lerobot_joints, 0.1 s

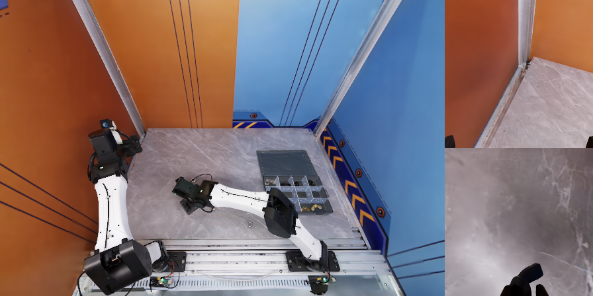R joints 69 132 114 -46 7 26, 219 202 85, 29 35 -89, 67 -74 -7, 21. L joints 23 70 72 -27 1 1, 359 455 338, 84 34 -43, 38 -93 -1, 95. Camera -123 56 875, 65 0 -76, 0 -100 0
{"right_j1.pos": 69.0, "right_j2.pos": 131.8, "right_j3.pos": 114.0, "right_j4.pos": -45.8, "right_j5.pos": 7.5, "right_j6.pos": 25.6, "right_grip.pos": 22, "left_j1.pos": 23.4, "left_j2.pos": 70.1, "left_j3.pos": 72.2, "left_j4.pos": -27.0, "left_j5.pos": 1.3, "left_j6.pos": 0.5, "left_grip.pos": 99}

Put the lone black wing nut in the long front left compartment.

{"right_j1.pos": 67.7, "right_j2.pos": 124.9, "right_j3.pos": 107.7, "right_j4.pos": -46.0, "right_j5.pos": 6.7, "right_j6.pos": 28.5, "right_grip.pos": 0, "left_j1.pos": 23.4, "left_j2.pos": 70.1, "left_j3.pos": 72.2, "left_j4.pos": -27.0, "left_j5.pos": 1.3, "left_j6.pos": 0.5, "left_grip.pos": 99}
